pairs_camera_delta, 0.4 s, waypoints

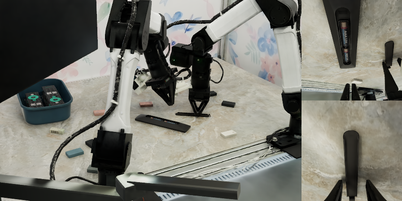R 156 33 1476, -3 91 42, 11 -41 91, 35. L 60 1 1378, 32 90 29, 47 -42 78, 0. Camera 639, 1 -92 -40

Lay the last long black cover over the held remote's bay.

R: position x=+8 y=+8 z=-1 rotation rx=-0.9 ry=+0.5 rz=-1.3 grip=-1 | L: position x=+0 y=+0 z=+0 rotation rx=+0.4 ry=+0.0 rz=-0.1
